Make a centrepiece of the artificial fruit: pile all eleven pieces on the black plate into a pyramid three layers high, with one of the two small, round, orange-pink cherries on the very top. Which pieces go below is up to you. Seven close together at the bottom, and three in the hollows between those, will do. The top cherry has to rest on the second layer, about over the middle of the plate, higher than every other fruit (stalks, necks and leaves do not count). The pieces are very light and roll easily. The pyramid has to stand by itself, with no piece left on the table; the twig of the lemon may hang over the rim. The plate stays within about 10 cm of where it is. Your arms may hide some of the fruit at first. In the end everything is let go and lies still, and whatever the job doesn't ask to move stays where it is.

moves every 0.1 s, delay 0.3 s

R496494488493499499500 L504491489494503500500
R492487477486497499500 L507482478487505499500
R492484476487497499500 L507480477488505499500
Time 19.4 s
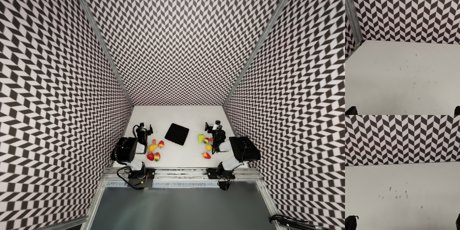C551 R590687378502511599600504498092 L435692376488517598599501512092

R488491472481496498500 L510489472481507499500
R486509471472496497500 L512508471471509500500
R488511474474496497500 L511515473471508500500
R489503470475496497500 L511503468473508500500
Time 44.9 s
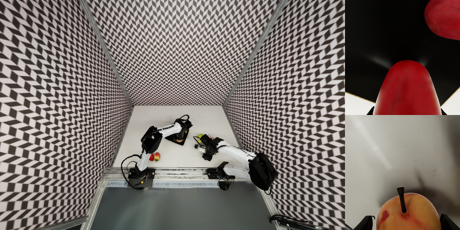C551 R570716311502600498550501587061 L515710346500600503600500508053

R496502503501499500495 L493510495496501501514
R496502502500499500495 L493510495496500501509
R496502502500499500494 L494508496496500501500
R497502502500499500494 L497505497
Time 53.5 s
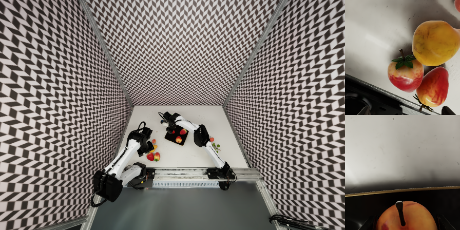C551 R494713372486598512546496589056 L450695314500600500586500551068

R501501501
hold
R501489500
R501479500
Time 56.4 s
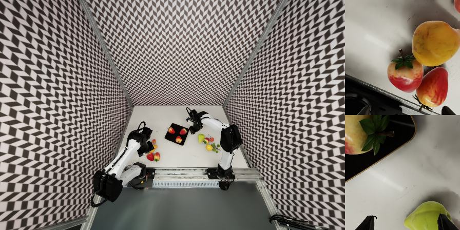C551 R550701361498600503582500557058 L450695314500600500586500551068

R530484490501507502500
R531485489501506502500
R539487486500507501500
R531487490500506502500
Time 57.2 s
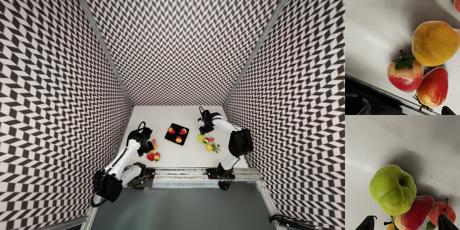C551 R572699356500600501592500540058 L450695314500600500586500551068

R524487488500504501500
R520489488500502501500
R519489488500502501500
R519489488500503500500
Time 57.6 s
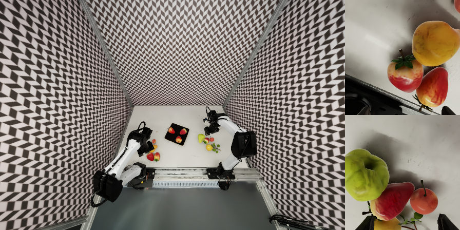C551 R583699354500600500595500533058 L450695314500600500586500551068

R514489490
R511489490500501500500
R511489490
R511489490501501500500
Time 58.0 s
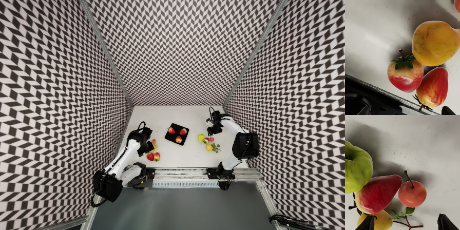C551 R588699352500600499596500529058 L450695314500600500586500551068

R511489490501502500500
R510489491
R507489492
R504489492
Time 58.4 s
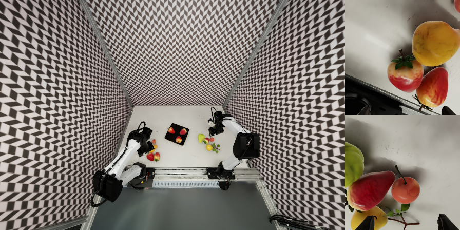C551 R591699351500600499596500528058 L450695314500600500586500551068

R502489493
R502489493
R502489493
R501489493
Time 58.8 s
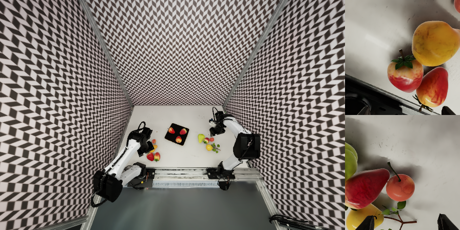C551 R593699351501600499596500527058 L450695314500600500586500551068

R501491494
R500495496
R500499497
hold
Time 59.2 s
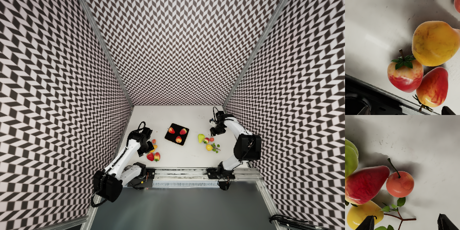C551 R593697350501600500596499527058 L450695314500600500586500551068

hold
hold
hold
R500511500
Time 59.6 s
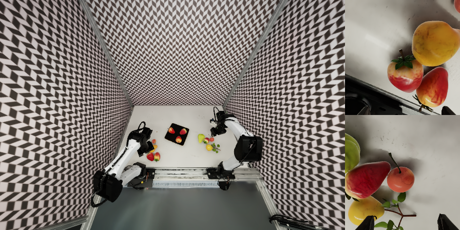C551 R593696349501600500596500527058 L450695314500600500586500551068

R500522500
R500530501
R500532505
R500531509
R500531511
R500528512
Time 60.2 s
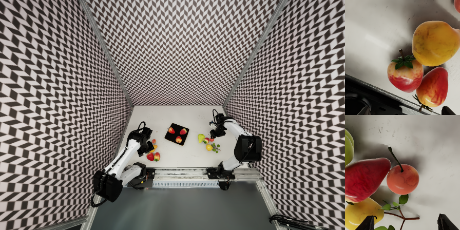C551 R593702346500600496596501527058 L450695314500600500586500551068

R500525511
R500522510
R499520509
R499517508
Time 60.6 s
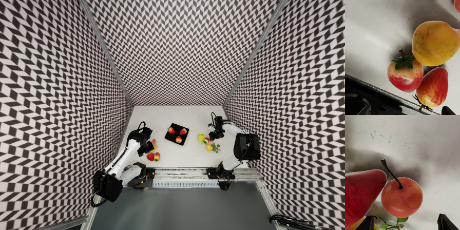C551 R594710346501600498596500527058 L450695314500600500586500551068

R499515507
R499512506
R499511505
R496509503
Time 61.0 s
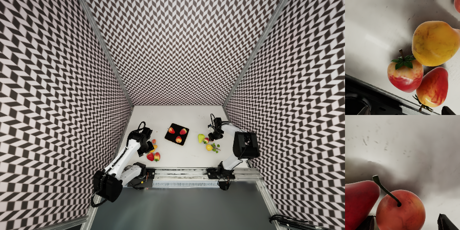C551 R594715347501600498596500527058 L450695314500600500586500551068

R493508502
R493507501
R495506502
R495506502499501501495
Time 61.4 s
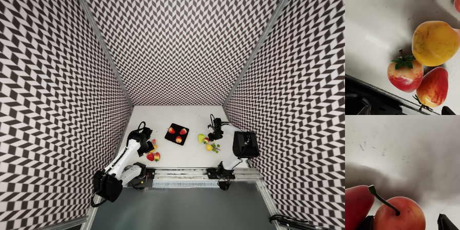C551 R594716347501600499596499527058 L450695314500600500586500551068

R495505503499501501495
R495505503499501501494
R495505503499501501494
R496504503500501501494
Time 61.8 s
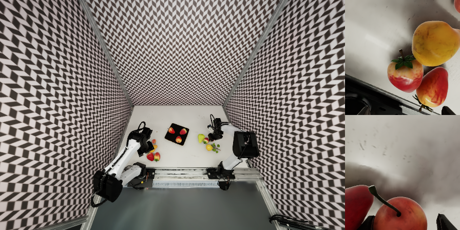C551 R594716347501600499596499527054 L450695314500600500586500551068

R497501504501500501494
R498500504501500500494
R499500503501500500494
R499500502501500500494
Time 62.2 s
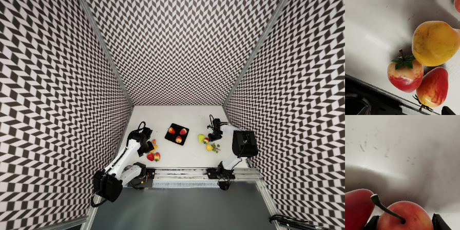C551 R593718347500600498596500526046 L450695314500600500586500551068

R499500501500500500495
R500500501500500500495
R500476501500500500507
R500453501
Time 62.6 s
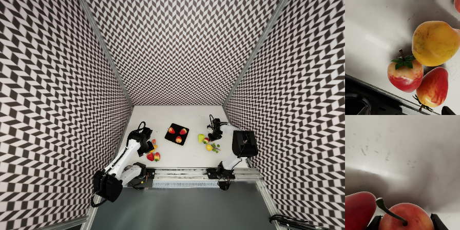C551 R592718347500600498597500526043 L450695314500600500586500551068

R490437502503501500500
R481430498504503501500
R469448491503503501500
R463467489500505501500
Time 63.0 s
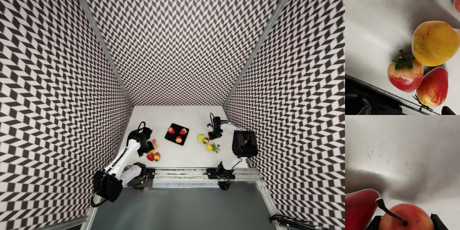C551 R592712351500600500597500526043 L450695314500600500586500551068

R461483489499506500500
R475489491499506500500
R476489498501507500500
R474488501502507499500
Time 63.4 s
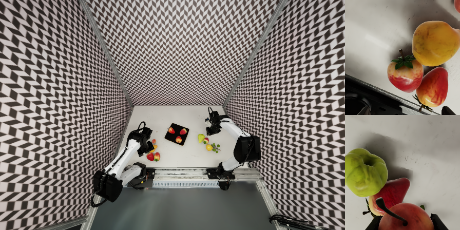C551 R581697352499600506596499527043 L450695314500600500586500551068

R465487503503507499500
R475491502502505499500
R478492503502507498500
R476492504502507498500
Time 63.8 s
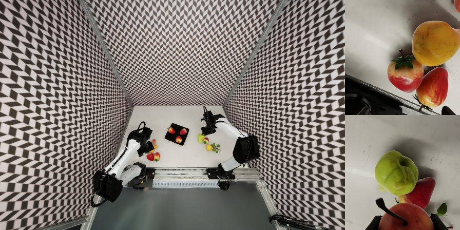C551 R570694351497600507597501524043 L450695314500600500586500551068

R467489506503507498500
R476491504503505498500
R479492504503506498500
R478493505503507497500
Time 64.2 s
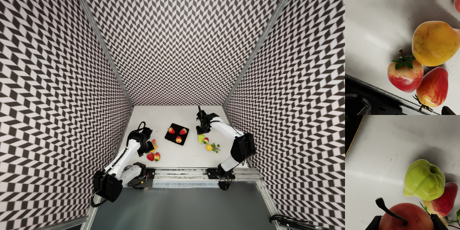C551 R558692352497600508598502522043 L450695314500600500586500551068

R468493507504506497500
R476494505504505498500
R478495505504506498500
R477494507504507497500
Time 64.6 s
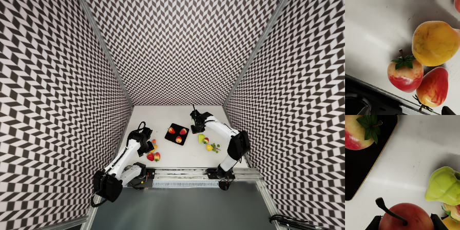C551 R547690354496599511598502520043 L450695314500600500586500551068

R467493510505506498500
R477496506504505498500
R480496505504505497500
R478495507505506497500
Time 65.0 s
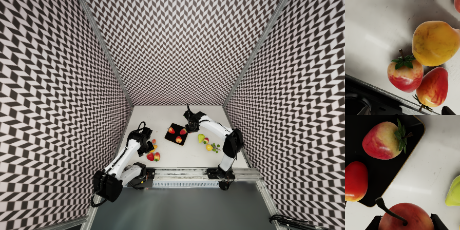C551 R536689355496599513598502517043 L450695314500600500586500551068

R470494510506506497500
R477496507504505497500
R485497506503505497500
R491496507503505496500
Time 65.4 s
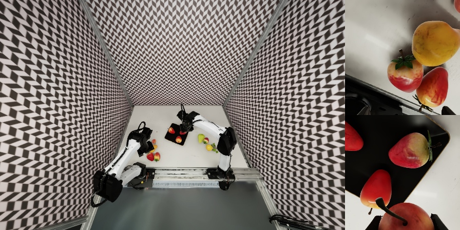C551 R527688356495599515599502515043 L450695314500600500586500551068

R491496507504505497500
R491496505504504497500
R494498504503503496500
R497498505503503496500
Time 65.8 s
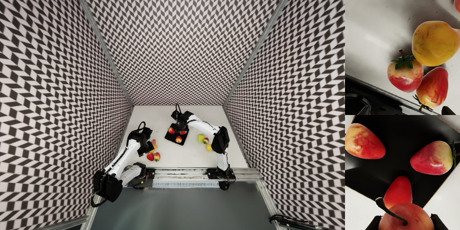C551 R515688358495598518599503513043 L450695314500600500586500551068

R499498506503503496500
R500498505503503496500
R499497505503502496500
R498497505503502497500
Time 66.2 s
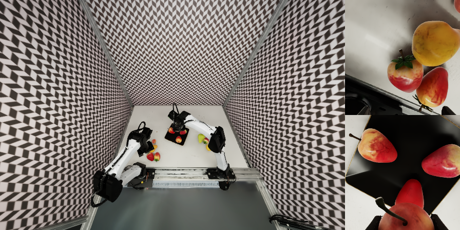C551 R511687358495598519599503511043 L450695314500600500586500551068

R502498505503502496500
R505499504502502496500
R507499504502501496500
R507499504502501496500
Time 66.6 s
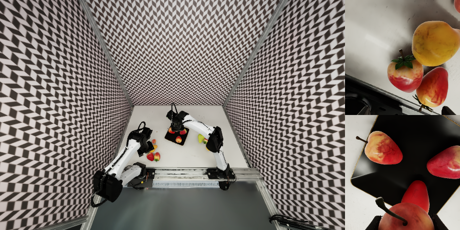C551 R508687358495598520599503510043 L450695314500600500586500551068

R507499505503501497500
R507498505503501497500
R506499504502501497500
R505499503
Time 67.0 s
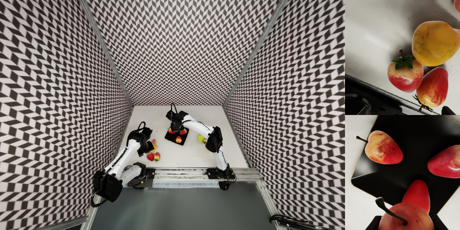C551 R508687358496598520599502510043 L450695314500600500586500551068

R503499502
R501499502
hold
hold
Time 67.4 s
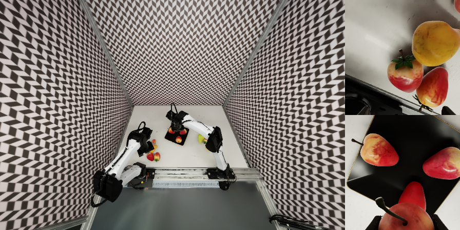C551 R509687359498598521600500509043 L450695314500600500586500551068

hold
hold
hold
hold
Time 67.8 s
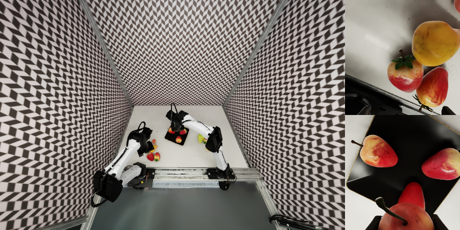C551 R509687359499598522600499509043 L450695314500600500586500551068

hold
L500510499499500501500
L500521497497500501500
R501514503496500500500 L500530496496500502500
R501528506491500500500 L500533498496499502500
R501541508487500499500 L501530502
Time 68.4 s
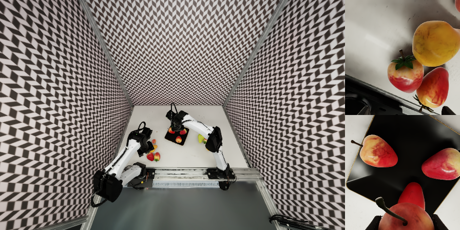C551 R509687359499598522600499509043 L450695314500600500586500551068

R501547509485499500500 L501528504
R500545507484498500500 L502524506503499499500
R498541505484497502500 L502521506503499499500
R496532503489497503500 L501518504
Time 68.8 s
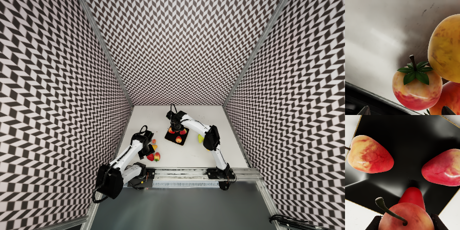C551 R510695362502599514600497507043 L449706311497600492586506551068

R498526497493497502500 L501517502
R498518494496497502500 L501513504
R498516495497497502500 L501511504
R497514495498497502500 L501508504
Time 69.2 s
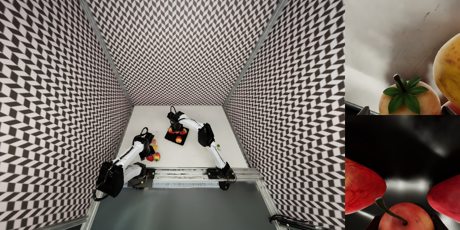C551 R511709365502600501600498506043 L449713311498600493586505551068

R497512496498497502500 L501506503
R498511495498498501500 L503504504
R499508495498498501500 L505503504
R500508495498498500500 L504502504
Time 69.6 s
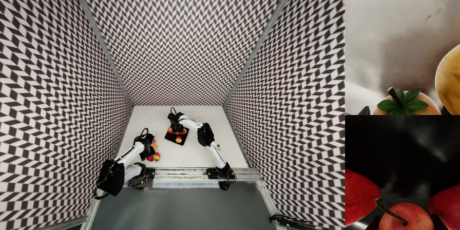C551 R511713365502600500600498507043 L449716312498600494586504551068

R500507494498498500500 L503501503
R500506494498498500514 L503500503501499500495
R500506494497498500507 L502500503501499500495
R500505495498498501500 L502500503501500500494
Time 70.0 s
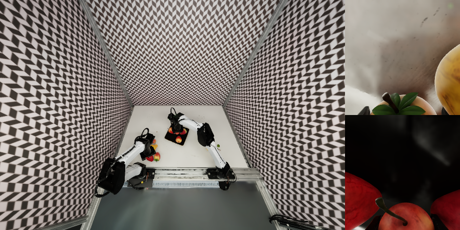C551 R511713366501600501600499507043 L450717312498600494586505551068

R499503496 L502500502501500500494
R499502497 L502500502501500500494
R498497500 L501500501500500500494
R498496501 L500500501500499500494
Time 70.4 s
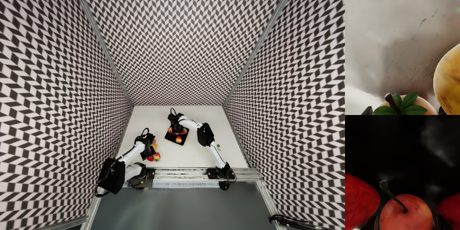C551 R511715365501600499600499508050 L450717313498600494586504551061

R498496501 L500500501500500500494
R498496501 L500500501500500500495
R499496501 L500499501500500500507
R499489501 L500484501
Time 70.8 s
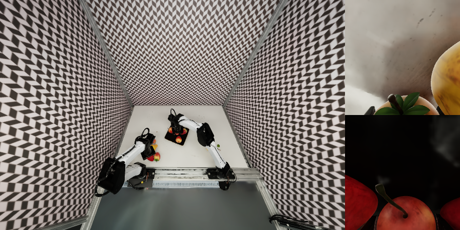C551 R511716364501600498600499508050 L450717313498600495586504551057

R499482501 L500469501
R499475501 L500456500
R499476501 L499463496
R505465497500505499500 L506462497500507501500
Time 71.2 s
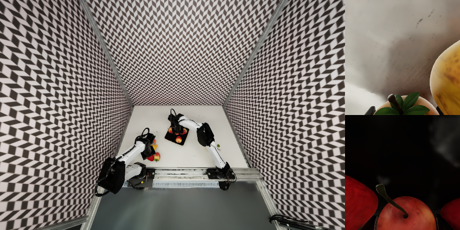C551 R511716364501600498600499508050 L450715313498600495586504551057

R510453495499511499500 L514459502500514502500
R522456491499515499500 L524463513502516501500
R535465487499518499500 L527474520503514502500
R546475483499519499500 L526487519501512503500
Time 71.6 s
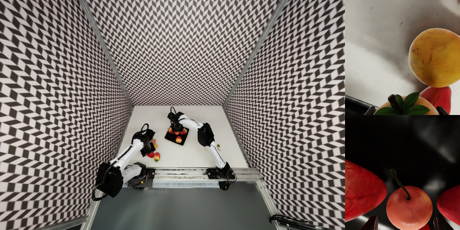C551 R510709365500600500600500508050 L453703317500600499588500548057

R537482490500516499500 L517493513501508503500
R534486496502516501500 L519491519504508501500
R534490496502516501500 L523489523505508500500
R542491491502518501500 L531488529506511500500
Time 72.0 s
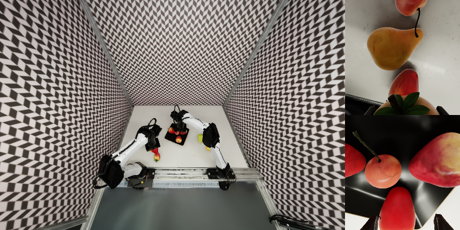C551 R519701360502600497600498495050 L463695323500600502594499534057

R533489495502515501500 L524490524505509500500
R532487497504515502500 L524491524506509500500
R534489496504516502500 L524491525506510501500
R542493490502517501500 L531490530507513501500
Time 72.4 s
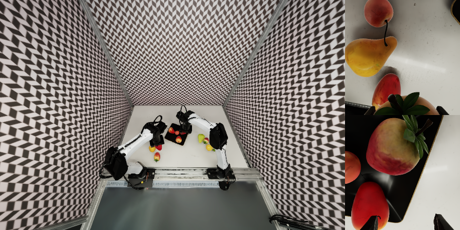C551 R530700356502600496598497482050 L471693329500600504596499526057

R533492494502515501500 L524492524505511501500
R533492496503515501500 L524493524506511501500
R534493494502515501500 L525493526506511501500
R542495488501517501500 L531493530506513502500
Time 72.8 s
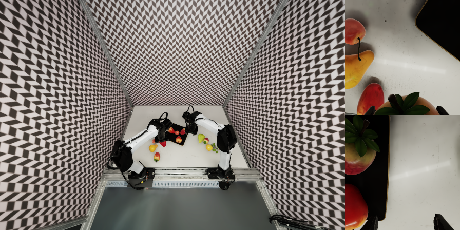C551 R539698354501600497596498471050 L479691335500600507598498519057

R534494492502514501500 L524495523505511502500
R534494492502514501500 L524495523506511502500
R534495492502514500500 L525495525506512502500
R539497488501516500500 L530494529506513502500
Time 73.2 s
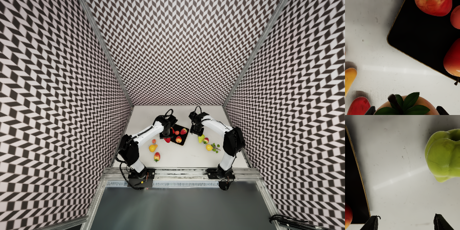C551 R552697351500600497590499456050 L489689344502599512600497509057

R534496491501514500500 L523496523505511502500
R529496492501512500500 L519496518504510503500
R524496493501510500500 L515496516504509503500
R523498492500510500500 L516495516504509502500
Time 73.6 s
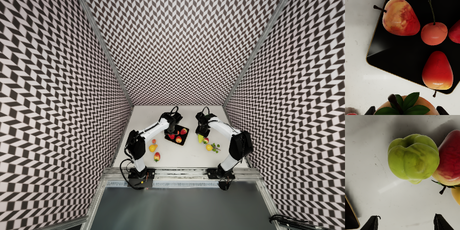C551 R562696348499600498584499445050 L498689352503599517600497499057

R522498493500509500500 L513498513503508503500
R518498493501508500500 L509498510503507503500
R515498493500507499500 L508498509502507503500
R513498493500506499500 L506498507502506503500
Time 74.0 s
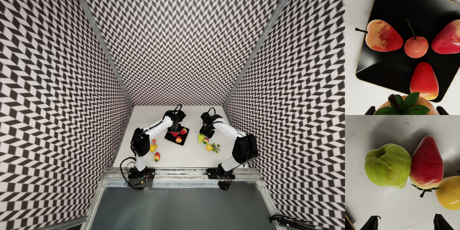C551 R569695346499600499578500438050 L504688357504598520600498493057

R513498495500506499500 L506498507502506502500
R514499494500506499500 L505499506502505503500
R514498493500506499500 L506499506502505503500
R511498494500505499500 L505499505502505502500
